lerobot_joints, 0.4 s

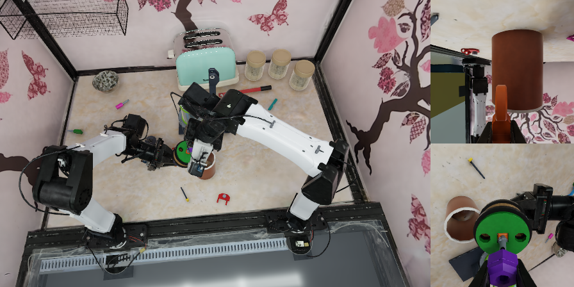R joints 55 96 100 -72 -10 -111, 202 14 254, 9 42 -90, 22 88 43, 27. L joints -14 96 50 -38 66 -96, 219 81 112, -22 -88 -42, 97 -24 0, 14. Camera -133 -28 915, 45 -3 -89, -8 -100 -1
{"right_j1.pos": 54.7, "right_j2.pos": 95.7, "right_j3.pos": 100.1, "right_j4.pos": -71.6, "right_j5.pos": -10.4, "right_j6.pos": -111.1, "right_grip.pos": 28, "left_j1.pos": -14.5, "left_j2.pos": 96.2, "left_j3.pos": 49.5, "left_j4.pos": -38.4, "left_j5.pos": 66.0, "left_j6.pos": -95.6, "left_grip.pos": 15}

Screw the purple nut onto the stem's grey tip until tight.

{"right_j1.pos": 55.0, "right_j2.pos": 96.5, "right_j3.pos": 98.2, "right_j4.pos": -69.0, "right_j5.pos": -9.9, "right_j6.pos": -110.6, "right_grip.pos": 0, "left_j1.pos": -14.5, "left_j2.pos": 96.2, "left_j3.pos": 49.5, "left_j4.pos": -38.4, "left_j5.pos": 66.0, "left_j6.pos": -95.6, "left_grip.pos": 0}
